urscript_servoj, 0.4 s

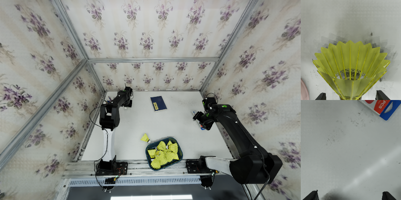R joints -2 76 69 -73 0 44, 248 -308 164, 19 0 -98, -70 -70 -13, 67. L joints -8 135 112 -54 -15 -7, 508 279 35, 25 24 -94, 5 -97 -23, 52. Camera -58 53 791, 65 -2 -76, -2 -100 1
servoj([-0.0301, 1.3308, 1.2124, -1.2745, 0.0043, 0.7668]) # right
rq_move(64) # right
servoj([-0.1479, 2.3515, 1.9564, -0.9447, -0.2696, -0.1193]) # left
rq_move(106) # left

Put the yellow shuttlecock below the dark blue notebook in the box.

rq_move(62) # right
servoj([-0.1437, 2.3508, 1.9264, -0.9248, -0.2549, -0.0997]) # left
rq_move(107) # left
